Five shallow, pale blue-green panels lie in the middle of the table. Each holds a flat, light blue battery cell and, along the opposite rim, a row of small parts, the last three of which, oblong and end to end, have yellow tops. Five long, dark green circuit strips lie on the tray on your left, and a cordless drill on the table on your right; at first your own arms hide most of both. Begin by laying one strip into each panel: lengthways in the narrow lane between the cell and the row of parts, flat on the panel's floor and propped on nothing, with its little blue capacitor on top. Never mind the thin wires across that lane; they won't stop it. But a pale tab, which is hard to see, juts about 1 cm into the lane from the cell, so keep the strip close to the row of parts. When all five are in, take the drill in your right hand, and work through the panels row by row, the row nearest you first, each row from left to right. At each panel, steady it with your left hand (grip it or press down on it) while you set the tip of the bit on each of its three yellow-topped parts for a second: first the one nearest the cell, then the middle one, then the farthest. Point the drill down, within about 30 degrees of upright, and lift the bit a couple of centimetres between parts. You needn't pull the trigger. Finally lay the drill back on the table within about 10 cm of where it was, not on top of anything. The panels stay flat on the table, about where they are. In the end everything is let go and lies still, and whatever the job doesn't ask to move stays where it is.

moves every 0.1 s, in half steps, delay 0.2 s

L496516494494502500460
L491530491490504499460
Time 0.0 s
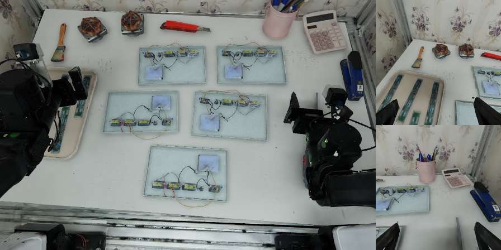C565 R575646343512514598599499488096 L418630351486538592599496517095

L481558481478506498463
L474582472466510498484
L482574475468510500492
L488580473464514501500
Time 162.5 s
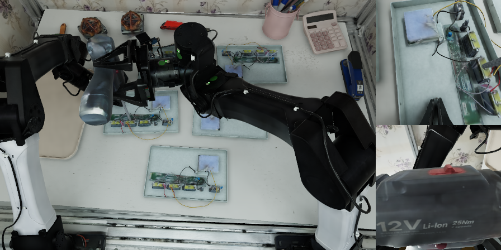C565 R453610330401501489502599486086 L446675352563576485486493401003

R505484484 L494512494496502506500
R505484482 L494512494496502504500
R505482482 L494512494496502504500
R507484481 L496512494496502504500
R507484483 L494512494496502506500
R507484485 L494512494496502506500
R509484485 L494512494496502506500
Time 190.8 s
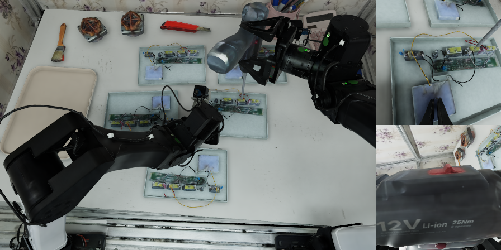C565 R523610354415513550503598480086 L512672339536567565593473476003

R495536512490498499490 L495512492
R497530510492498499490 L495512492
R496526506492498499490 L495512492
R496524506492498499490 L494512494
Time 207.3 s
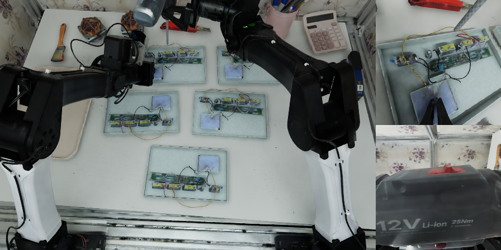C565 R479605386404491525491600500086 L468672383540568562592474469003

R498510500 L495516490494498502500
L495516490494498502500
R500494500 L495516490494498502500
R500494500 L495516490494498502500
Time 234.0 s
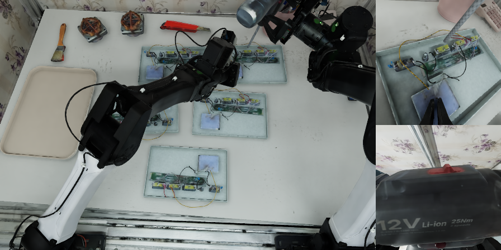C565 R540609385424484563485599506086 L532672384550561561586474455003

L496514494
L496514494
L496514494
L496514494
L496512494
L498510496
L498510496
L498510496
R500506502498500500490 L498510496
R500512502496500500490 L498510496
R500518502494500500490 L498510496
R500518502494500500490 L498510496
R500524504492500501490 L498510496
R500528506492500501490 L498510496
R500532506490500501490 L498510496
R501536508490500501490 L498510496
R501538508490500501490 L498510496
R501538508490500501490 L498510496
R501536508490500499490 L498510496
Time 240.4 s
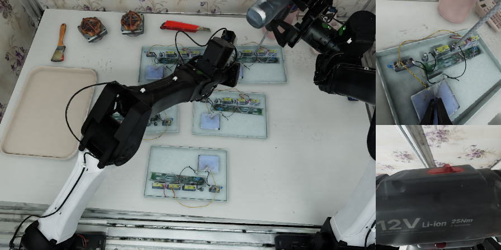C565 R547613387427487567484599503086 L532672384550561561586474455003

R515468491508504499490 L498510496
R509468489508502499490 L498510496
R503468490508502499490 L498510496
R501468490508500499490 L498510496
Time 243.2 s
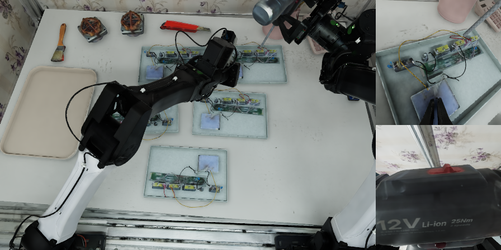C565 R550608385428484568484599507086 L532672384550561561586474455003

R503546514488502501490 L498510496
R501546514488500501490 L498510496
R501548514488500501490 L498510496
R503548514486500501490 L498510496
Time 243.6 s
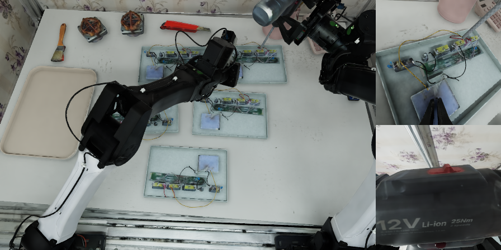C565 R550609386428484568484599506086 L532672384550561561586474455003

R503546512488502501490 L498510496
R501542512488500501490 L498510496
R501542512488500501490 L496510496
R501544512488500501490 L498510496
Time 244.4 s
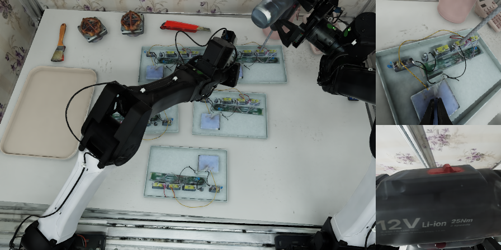C565 R550613387428486568484599504086 L532672384550561561586474455003

R502520506494502500490 L498510496
R502520506494502500490 L498510496
R502520506494502500490 L498510496
R502520506494502500490 L496510496
R502520506494502500490 L498510496
R500520506494500500490 L498510496
R502520506494500500490 L496510496
R502518506494502500490 L496510496
R500516506 L496510496
R500516506 L498510496
R502516506 L498510496
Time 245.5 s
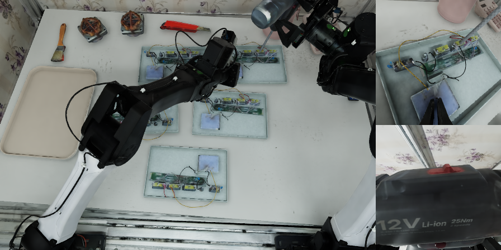C565 R550613387428486568484599504086 L532672384550561561586474455003

R502514506 L498510496
R502514504 L498510496
R500514504 L498510496
R500514504 L498510496
R500514504 L496510496
R502514504 L498510496
R499466488506498500490 L498510496
R496420472518498499490 L496510496
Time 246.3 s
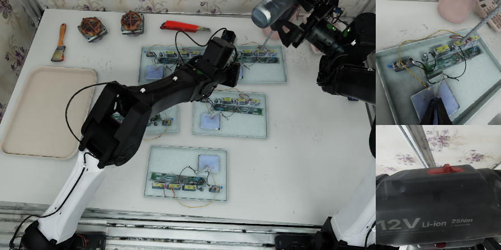C565 R551613387429486569484599504086 L532672384550561561586474455003

R494422472516498497490 L498510496
R494424474516498499490 L498510496
R496424474516498499490 L498510496
R496424474518498499490 L498510496
R512430477516500499490 L498510496
R524436478514504499490 L498510496
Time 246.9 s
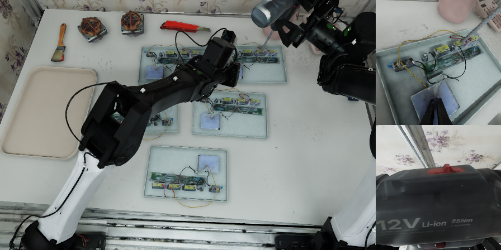C565 R551613387429486569484599504086 L532672384550561561586474455003

R531440480514504499490 L498510496
R529442480514504499490 L496510496
R520446478514502499490 L496510496
R512446477516502499490 L498510496
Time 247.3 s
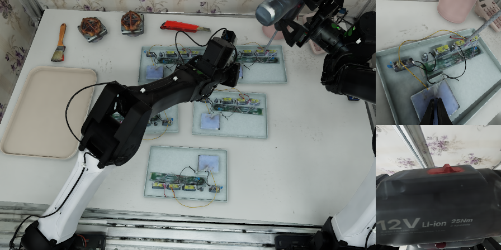C565 R554613388431487571484599502086 L532672384550561561586474455003

R512446477518502497490 L496510498
R514444479518502497490 L496510498
R519442481520502497490 L496510498
R523444480520504495490 L494510498
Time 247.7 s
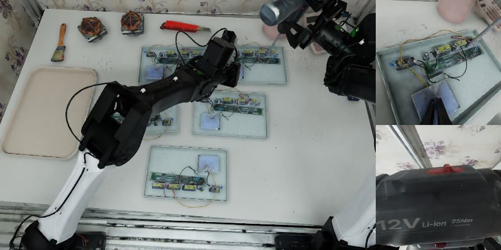C565 R556615388432489573483599500086 L532672384551561561586474455003

R521444480520504495490 L494510498
R517444481520502495490 L492510499
R513444481522502494490 L492510499
R511444479522502494490 L492510501
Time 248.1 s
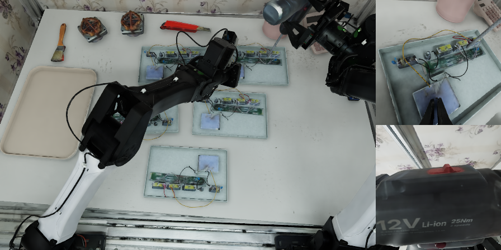C565 R558615388433489573482598499086 L532672384551561561585474455003

R511444479522502494490 L492510501
R511444479522502492490 L492510499
R509442481522502492490 L494510498
R505444484522500494490 L494510496
R499452488520500495490 L494510498
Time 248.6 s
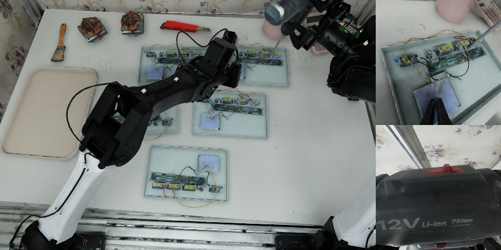C565 R559614387433489574482598499086 L533672383551561561585474455003

R495470492514500497490 L494510498
R488490497 L494510498
R486504501496496502490 L494510498
R486510503492496503490 L494508498
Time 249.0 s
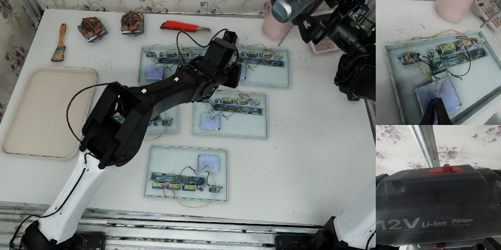C565 R562607385435483574486598511086 L533672383551561561585474455003

R486510503492496503490 L494508498
R490510505492496503490 L494508498
R494510504492498503490 L494508498
R500510504492498503490 L494508498
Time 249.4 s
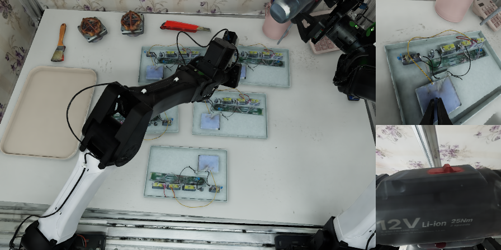C565 R561606385434483573486598511086 L533672383551561561585474455003

R502508504494500502490 L494508498
R502506504 L494508498
R502504504 L494510498
R502502502 L494510498
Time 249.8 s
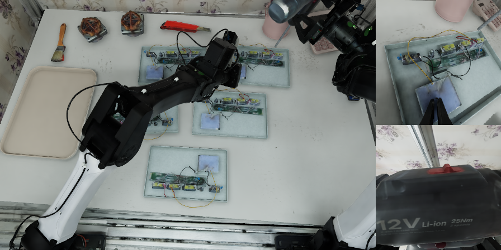C565 R560607385434484573485599508086 L533672383551561561585474455003

L494508498
L494508498
R510492493 L494510498
R517482485502504500490 L494508498
R519488485 L494508498
R519492485500506500490 L494510498
R519500485 L494508498
R515504485 L494508498
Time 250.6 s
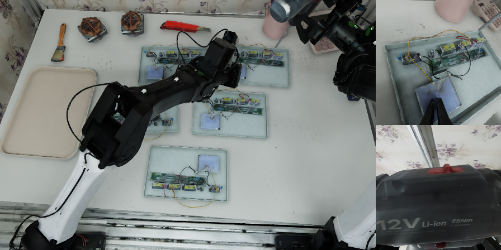C565 R561607385434484573485599508086 L533672383551561561585474455003

R509504487 L494508498
R505502488 L494510498
R503500488 L494508498
R503500488 L494508498
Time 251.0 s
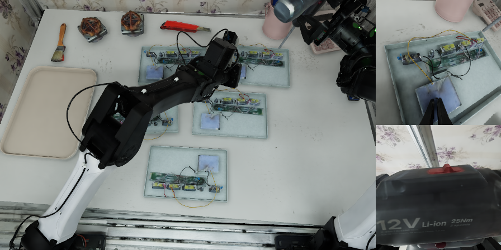C565 R563607385435484575485599507086 L533672383551561561585474455003

R503500488 L494508498
R503498490 L494508498
R501490492 L494508498
R502488494 L494508498
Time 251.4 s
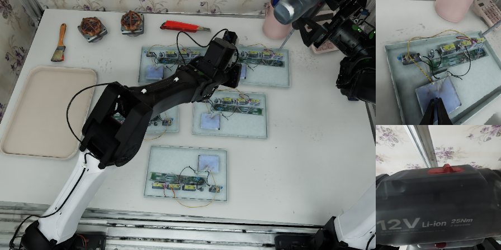C565 R563609384435485575485599506086 L533672383551561561585474455003

R502488496 L494508498
R500494498 L494508498
L494508498
L494508498
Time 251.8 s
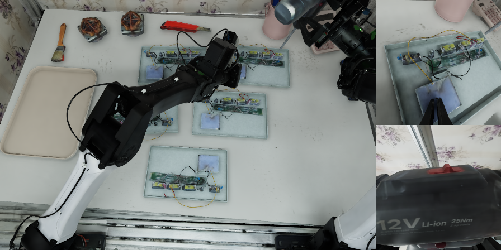C565 R563607383436484575485599508086 L533672383551561561585474455003

R500504500 L494508498
R500504500 L494510498
R500510502496500500490 L494508498
R502516504494500500490 L494508498
R502520504492500501490 L494508498
R504524504492500503490 L494510498
R504530506490500503490 L494508498
R503534508490500503490 L494508498
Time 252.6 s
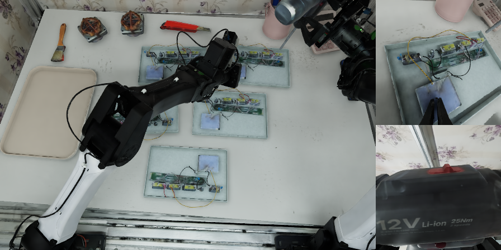C565 R563607383435484575485599508086 L533672383551561561585474455003

R503534510490500503490 L494510498
R503536512490500503490 L494508498
R503540512488500503490 L494508498
R503542514488500503490 L494508498
R503546514486500503490 L494508498
R503550516486500503490 L494508498
R503554516486500503490 L494508498
R503556516484500503490 L494508498
R503558518484500503490 L494510498
R503560518484500503490 L494508498
R503560518484500503490 L494508498
R503554516486500503490 L494508498
R503546514488500503490 L494508498
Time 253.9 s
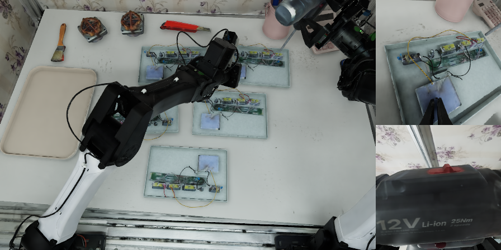C565 R563608383436485575485599507086 L533672383551561561585474455003

R503544514488500503490 L494510498
R503544514488500503490 L494508498
R503544514488500503490 L494508498
R503544514488500503490 L494508498
R503544514488500503490 L494508498
R503540514488500503490 L494508498
R503530510490500503490 L494508498
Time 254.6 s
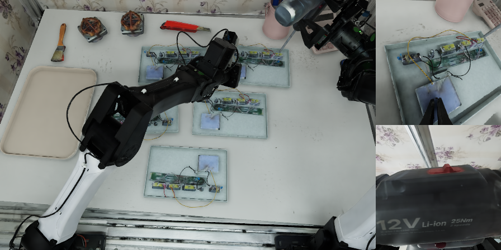C565 R564609383436485575485599506086 L533672383551561561585474455003

R500500500500500500490 L494510498
L494510498
L494508498
L494508498
R500502500 L494508498
L494510498
L494510498
L494510498
L494508498
L494508498
L494508498
L494508498
R497462488510500497490 L494462498
R496420474518500497490 L494416498
R496422474518500497490 L494416498
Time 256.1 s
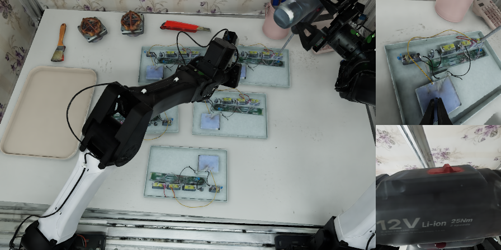C565 R564612384436486575484599504086 L533672383551561561585474455003

R496424474518500497490 L496418502
R496430476518500497490 L501418508508500493500
R496438478516500497490 L505416514511500491500
R497442480514500497490 L507416516513500489500
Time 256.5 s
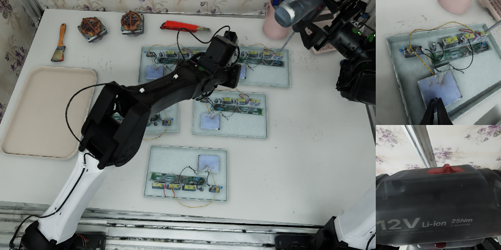C565 R564610383436485575484599506086 L531672381548567556587475456003

R497442480514500497490 L507416516513500489500
R494428474518500497490 L509400517515498489500
R494424472520500495490 L512382521517496489500
R502434466516506493490 L503356520519494489500
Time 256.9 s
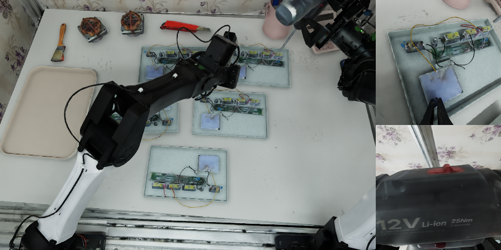C565 R564606382436484575485598509086 L530672380546570554587476457003

R509450463513512489490 L495334518521494488500
R510474475507512491490 L499348518523494486500
R515490489501512492490 L499362520523496486500
R523516506495520486490 L479388510521494488500
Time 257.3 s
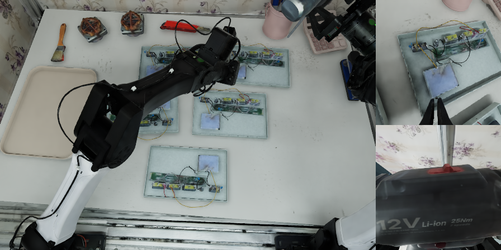C565 R563594375436478573489597520086 L528664378543572554588478458003

R529540516491528481490 L456406497518492493500
R530546522489530481490 L450412496518492493500
R530550528488532475490 L446404502521490490500
R530552530490534471490 L442408502525490490500
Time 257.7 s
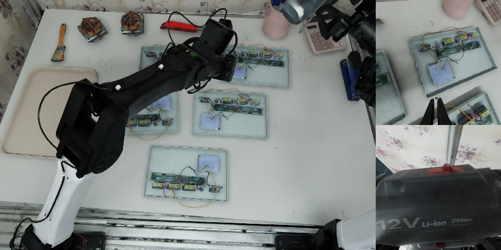C565 R564592373438480576498597523086 L522657374541573555589480460003

R528550526490532471490 L448418502523492490500
R526550522490528467490 L446420502525492490500
R521550516491526463490 L446418504527492490500
R515546513491520465490 L450422504527492492500
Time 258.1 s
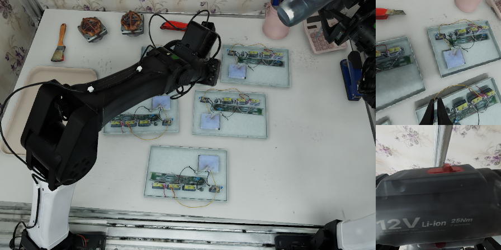C565 R568597375448490585513597519086 L511653369536575556592482464003

R511544507493516460490 L448420506527492492500
R504544504493514458490 L446420504527492492500
R500538500493510460490 L448428504526494494500
R498538496493506458490 L444428504526494494500
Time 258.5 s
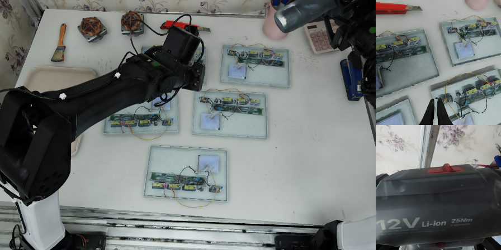C565 R573604377458503591530595511086 L500651363532575558594485468003

R497540492493502456490 L442430502526494494500
R495534492493500460490 L446434502526494496500
R495536488493498458490 L444434500526492496500
R495538486493496456490 L442434500526492496500
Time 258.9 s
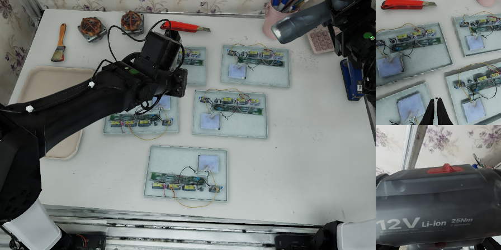C565 R575610376466515593548588503086 L488649358528576559595487472003

R493532486493494460490 L446440500524494496500
R493534482491492461490 L440438500524494498500
R493534480491490459490 L438440497522494498500
R493530480491488463490 L442446496520494501500
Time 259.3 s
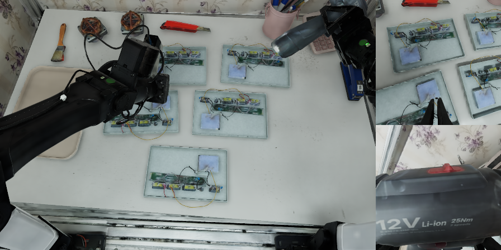C565 R578616374473527593563577496086 L477646353524575562596490475003

R492532478489486461490 L439450492518494501500
R494536476489484461490 L437452491518494501500
R492532478489484465490 L439458490516494501500
R494534474487482465490 L437456491518494501500
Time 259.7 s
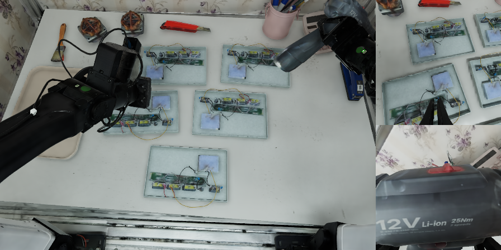C565 R580621371479538590577564492086 L466644348519575563598492479003

R496536472485480463490 L437454489518496503500
R496534472488480467490 L441458490516498503500
R498534470486478467490 L439456488516498501500
R500536466484478467490 L439460486516500501500
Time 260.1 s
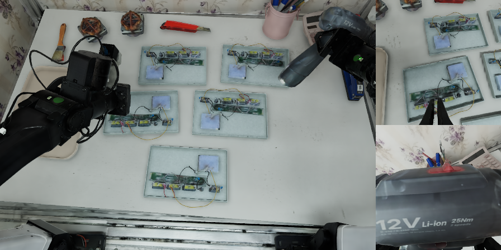C565 R581626367483548586587548491086 L454642343514575565599495484003

R500534468484478471490 L445464486514500501500
R499536464482476469490 L445462486514502501500
R499540462480474469490 L443462486514502503500
R495538464480474473490 L445466486514502503500
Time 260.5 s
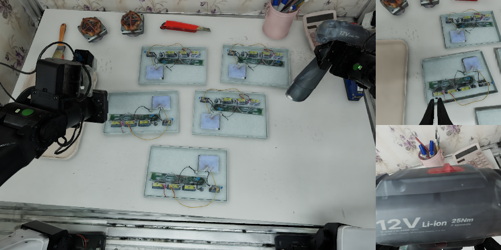C565 R583630362487556582595531494086 L442640338509575565599498489003

R497542456478472472490 L472468498514506501500
R498546450474468470490 L495472510514508499500
R498548440471464466490 L509474519514510499500
R497552434467462466490 L508474522516506499500
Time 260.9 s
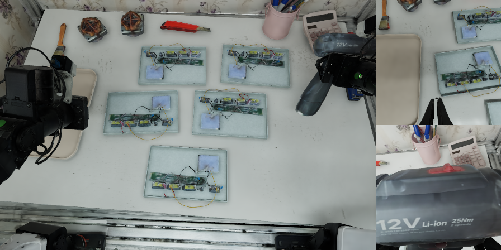C565 R586634356491565576599515500086 L433639333506576565600500491003

R495554428463458467490 L506472524516504499500
R492558424462456469490 L506470524518504497500
R492558420460454473490 L506472524518504497500
R490558417458454475490 L506474522516502497500
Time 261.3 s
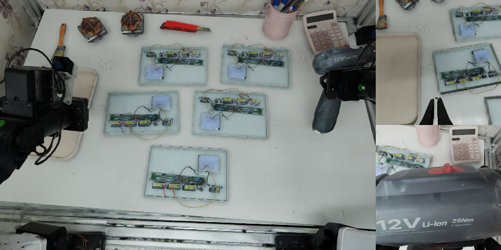C565 R589638349495574567599494513086 L433639332507576565599500489003

R488560413456452477490 L503478518512502499500
R485562409454452479490 L501486510508500499500
R483564405453450481490 L500492506
R481568399449450484490 L500496502
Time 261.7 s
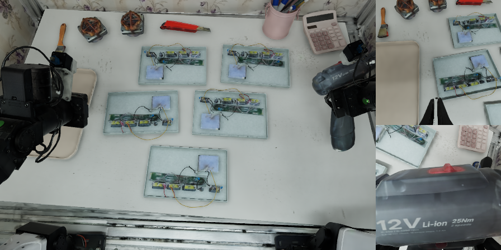C565 R591641340499582557592479532086 L434636335508572569599500488003

R478570395447450488490
R476570391445448490490
R474570388443448492490
R471568384443448494490
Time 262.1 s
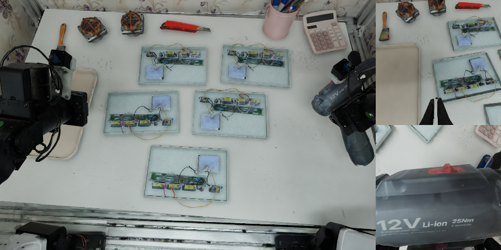C565 R593645331503589546580471552086 L434635336509571570599500488003

R469568380442446496490
R469570376440446500490
R469570374438448503490
R467568376438452505490
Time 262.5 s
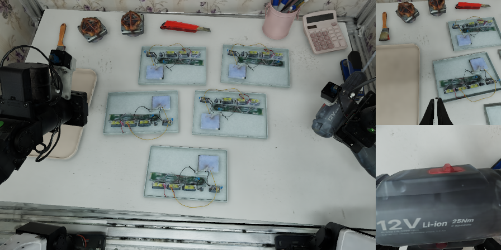C565 R593649322505594535562470572086 L434635336509571570599500488003

R466562386442460508490
R464558394445466512490
R465556400449472514490
R465556404449478516490
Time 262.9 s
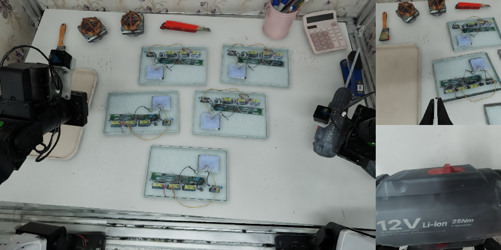C565 R593654315507597525545475586086 L434635336509571570599500488003

R465554404451482516490
R465552410451484516490
R465550410453486517490
R466548412453486517490
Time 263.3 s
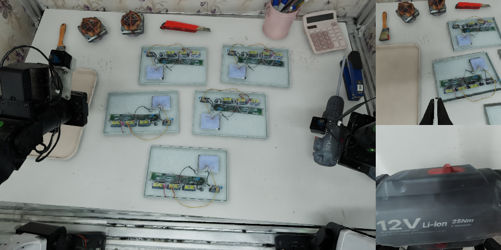C565 R593657311507598520536479591086 L434635335509571570599500488003

R466548412453486517490
R466544414453488517490
R466540416455492517490
R464538418455494519490
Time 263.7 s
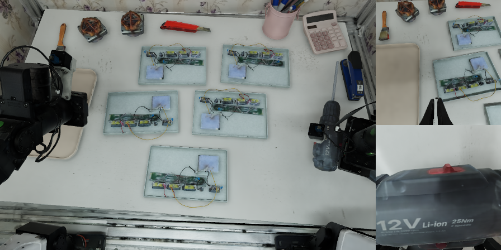C565 R593659310508598518531480593086 L434635335509571570599500488003

R464538418455496519490
R464538418455496519490
R464538418455498519490
R464536420457498519490
